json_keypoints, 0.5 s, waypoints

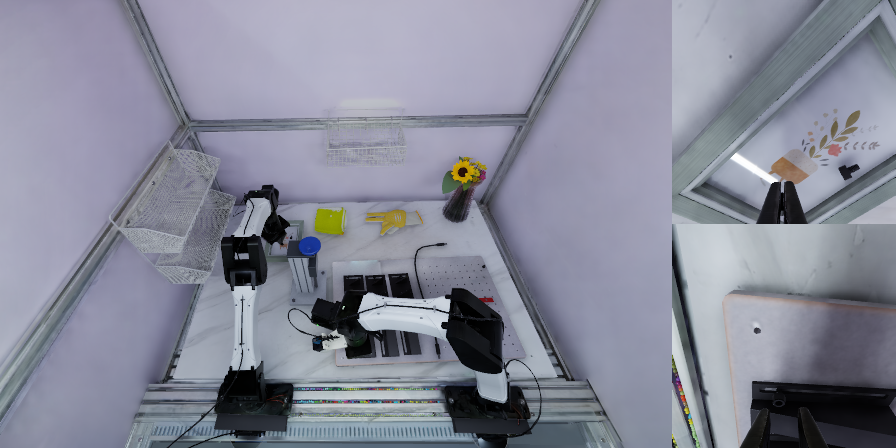R 129 27 56, 1 -9 -100, 99 16 0, 16. L 512 312 41, 7 -5 -100, 72 -68 9, 3. Camera -117 64 879, 65 3 -76, 2 -100 -3
{"right": {"points": [127.3, 37.5, 175.7, 111.2, 24.2, 56.2, 146.8, 29.8, 56.2]}, "left": {"points": [503.1, 317.4, 161.0, 520.3, 303.6, 42.4, 503.6, 319.5, 40.4]}}

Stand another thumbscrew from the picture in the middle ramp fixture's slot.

{"right": {"points": [123.9, 50.9, 199.0, 109.6, 70.9, 78.4, 163.7, 68.6, 84.0]}, "left": {"points": [449.6, 327.4, 197.1, 453.6, 308.1, 78.3, 439.1, 321.9, 77.3]}}
